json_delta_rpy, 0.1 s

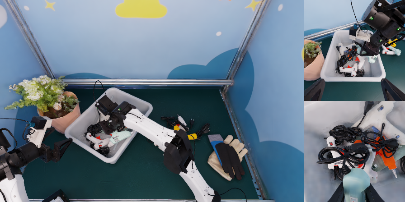R 326 141 161, 29 37 -88, 64 -76 -11, 32. L 188 275 324, 79 -45 -43, -50 -87 1, 91. Camera -136 -52 895, 65 -1 -76, 0 -100 1

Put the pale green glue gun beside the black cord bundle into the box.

{"right": {"position": {"x": -1.5, "y": 7.2, "z": -11.2}, "rotation": {"roll": 0.5, "pitch": -0.1, "yaw": -0.1}, "grip": 0.00}, "left": {"grip": 1.00}}
